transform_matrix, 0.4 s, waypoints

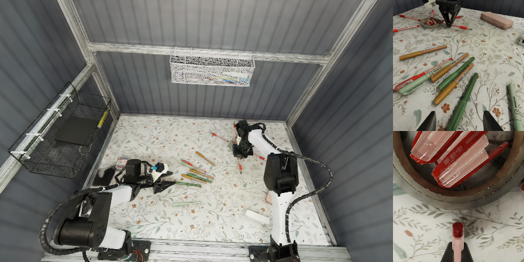R 451 -211 21, 4 0 -100, -1 -100 0, 8. L 281 143 86, 31 -90 -31, -93 -35 7, 50. Camera -69 31 871, 63 0 -77, 4 -100 2
right matrix: 0.999 -0.009 0.039 0.451 -0.009 -1.000 -0.001 -0.211 0.039 0.001 -0.999 0.021; gripper: 0.008
left matrix: 0.172 -0.935 0.311 0.281 -0.273 -0.349 -0.897 0.143 0.947 0.069 -0.315 0.086; gripper: 0.050

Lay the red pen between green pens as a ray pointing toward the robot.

right matrix: 1.000 0.000 0.019 0.448 0.000 -1.000 -0.007 -0.211 0.019 0.007 -1.000 0.015; gripper: 0.000
left matrix: 0.076 -0.952 0.296 0.251 -0.233 -0.306 -0.923 0.150 0.970 0.001 -0.245 0.097
